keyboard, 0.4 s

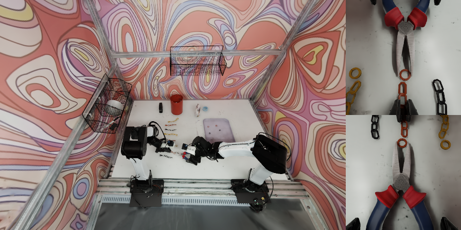R 75 855 334, -58 80 16, 26 -1 97, 82. L -58 866 376, 68 71 -19, -26 0 -97, 8. Camera 880, -3 78 63, 100 4 0

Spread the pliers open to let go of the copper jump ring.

R> d2 r35 w1 j1 L> x3
